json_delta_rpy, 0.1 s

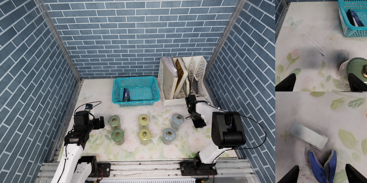R 282 -388 38, 4 -49 -87, -100 -9 0, 82. L 259 305 149, 75 0 -66, 0 -100 1, 89. Camera -125 29 883, 63 1 -78, -1 -100 -2

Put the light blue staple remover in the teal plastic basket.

{"right": {"position": {"x": 0.1, "y": 0.0, "z": -2.5}}, "left": {"grip": 1.00}}
